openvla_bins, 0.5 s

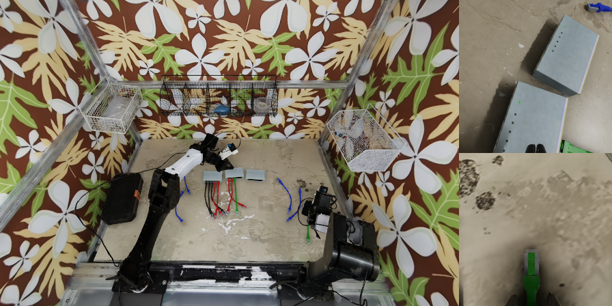R 396 256 914, 31 5 95, 90 32 -30, 25. L 10 75 1017, 74 39 55, 32 51 -80, 0. Camera 886, -2 -65 -76

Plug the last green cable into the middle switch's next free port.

128 128 128 128 128 128 66 129 126 127 129 129 128 0
